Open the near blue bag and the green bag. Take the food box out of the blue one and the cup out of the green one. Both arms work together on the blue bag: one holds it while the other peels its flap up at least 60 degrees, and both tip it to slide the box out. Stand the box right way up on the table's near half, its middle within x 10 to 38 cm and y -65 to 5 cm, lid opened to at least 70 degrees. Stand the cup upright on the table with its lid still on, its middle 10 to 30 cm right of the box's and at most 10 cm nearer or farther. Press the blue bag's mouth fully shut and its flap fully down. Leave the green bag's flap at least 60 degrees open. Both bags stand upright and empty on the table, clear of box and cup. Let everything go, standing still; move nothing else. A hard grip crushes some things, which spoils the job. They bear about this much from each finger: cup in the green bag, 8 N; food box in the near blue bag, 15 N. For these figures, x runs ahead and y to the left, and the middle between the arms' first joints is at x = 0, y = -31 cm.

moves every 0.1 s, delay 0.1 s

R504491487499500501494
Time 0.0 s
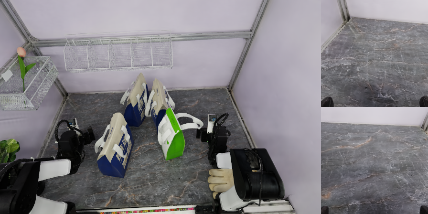C550 R561687373503537593600494499094 L394684367472536589596502529095

R507482475499500502494
R508476464499500503490
R507476461499500503493
R503490459495499503490
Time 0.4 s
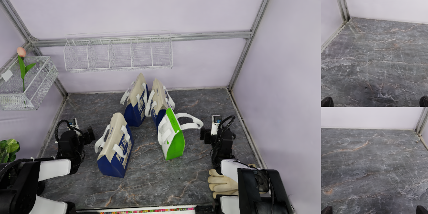C550 R564679365504534594600495497084 L394684367472536589596502529095

R500501457493499504493
R498507457492498504490
R497509457492498504493
R495511458492498503490
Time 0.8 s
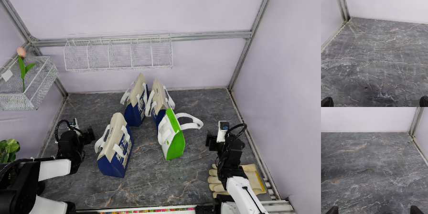C550 R565673354504533594600497497073 L394684367472536589596502529095

R493514458492498503493
R492518459492498503490
R492521461491498502493
R480513473493493499490
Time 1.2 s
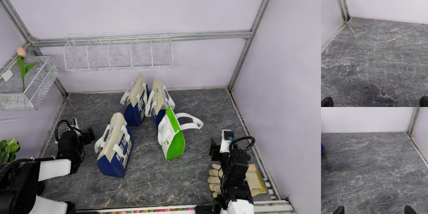C550 R565670341503531595600499497059 L394684367472536589596502529095

R467502484495488496493
R456490492498483493490
R455474496502483491493
R460459496508485492490
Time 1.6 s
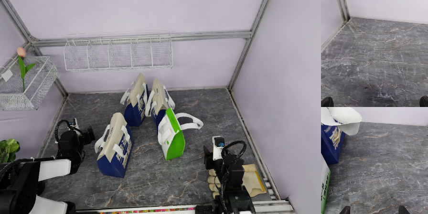C550 R554673335490536593599498512049 L394684367472536589596502529095

R461456496509487492493
R465462495508489493490
R470467495507491494493
R478471496507495496500
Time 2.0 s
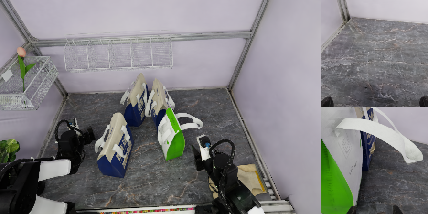C550 R535663332468532589592488537035 L394684367472536589596502529095

R490475499506499498500
R491476499506499499493
R492475499506499499493
R488475498506498500500
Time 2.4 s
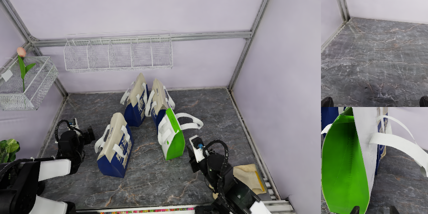C550 R530660330464532588589484543028 L394684367472536589596502529095

R489476498506498500500
R493478500506500501500
R495478500506500501500
R495477501506500502500
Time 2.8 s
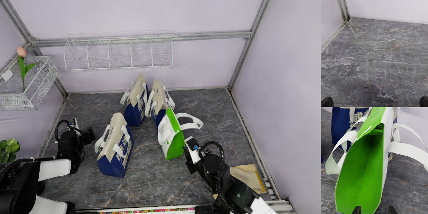C550 R525658328460532586586481547027 L394684367472536589596502529095

R494477500505499502500
R493477500505499502500
R494478500505499502500
R497480501505500502500
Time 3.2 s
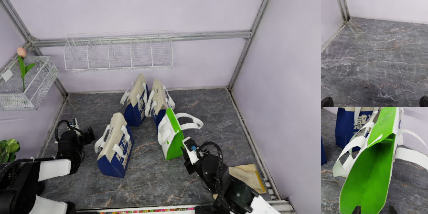C550 R523657328458531585585480549027 L394684367472536589596502529095

R500481502505502503500
R500481503505502503500
R500481503505501503500
R501482503504501503500
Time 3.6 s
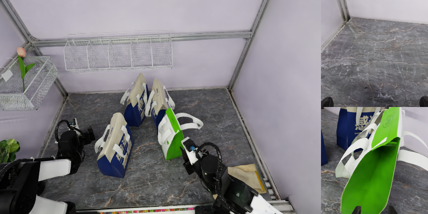C550 R523656327458531585584479549027 L394684367472536589596502529095

R501484502504501503500
R500490501502501502500
R500496501
hold
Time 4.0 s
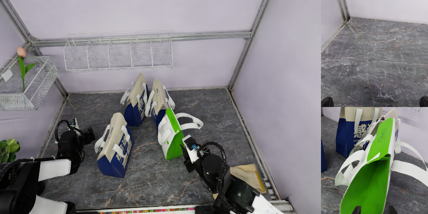C550 R523652328458527587585479548027 L394684367472536589596502529095

hold
hold
hold
R498500507500499500500
R496500516500497500500
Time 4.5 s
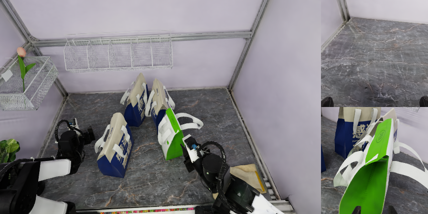C550 R523652328458527587586479547027 L394684367472536589596502529095

R496500514500497501500
R493498514501495501500
R489494510502493502500
R490495512501493502500
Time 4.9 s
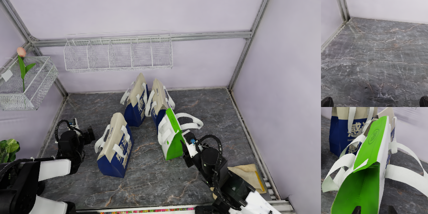C550 R523653333460528587586479546027 L394684367472536589596502529095

R492495509501494502500
R492494506502494502500
R492494505502494502500
R494494507502495501500
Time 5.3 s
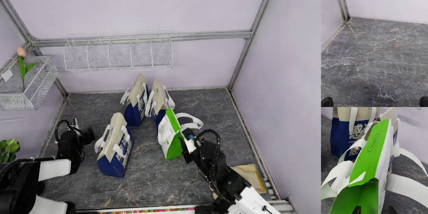C550 R522653337458528586585480548027 L394684367472536589596502529095

R495496508501496501500
R494495508501496501500
R495495506502496501500
R496495503502496501495
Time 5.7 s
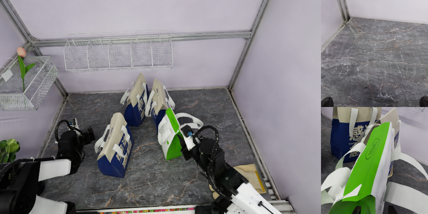C550 R521653339456528585584480550027 L394684367472536589596502529095

R497495500502497501495
R497496499501497501494
R498497499501498501494
R498497499501498501494
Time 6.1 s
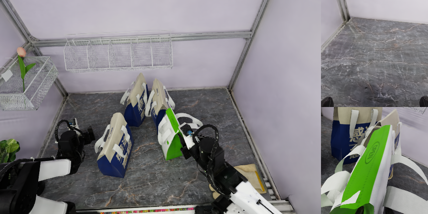C550 R520652340455528585584479551021 L394684367472536589596502529095

R499498499501498501494
R499499500500499501494
R500499500500499501495
R499499499500499500495
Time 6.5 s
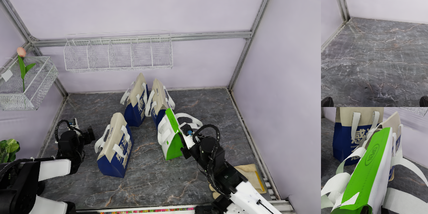C550 R520652340454527584583480552011 L394684367472536589596502529095

R500500499500500500495
R500500500500500500495
R501500500500501500495
R501500500500501500507
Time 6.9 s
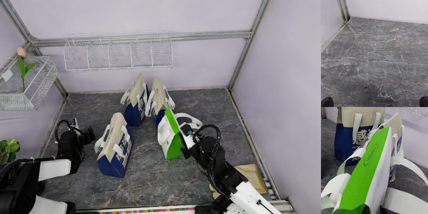C550 R519652340453527584583480553010 L394684367472536589596502529095

hold
hold
hold
R505490502
R509479503
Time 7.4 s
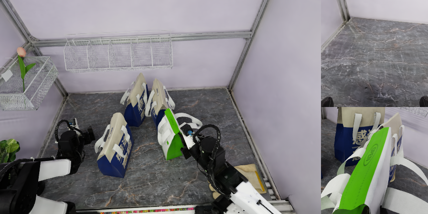C550 R519651340453527584583480553010 L394684367472536589596502529095

R520480509
R529487514500498500500
R522500510498496500500
R518505506498491499500
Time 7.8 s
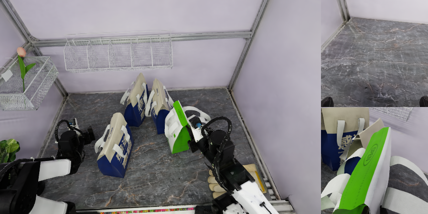C550 R527645344458525587586480547009 L394684367472536589596502529095

R516502505499488500500
R515499505500490500500
R517497506501489500500
R516496505501487500500
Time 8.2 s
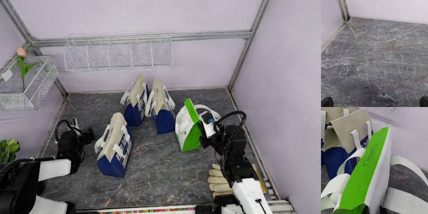C550 R540647349461528588587480545009 L394684367472536589596502529095

R520497507501489500500
R519498507502489500500
R512499505502488501500
R510498505502488501500
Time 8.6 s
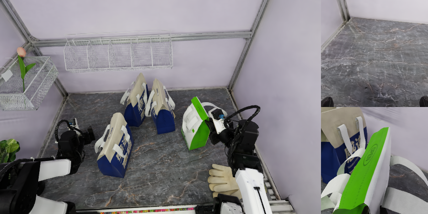C550 R549648353458529586585481549009 L394684367472536589596502529095

R509496505503491501500
R506493504504491500500
R502494501504492500500
R500498501503493500500
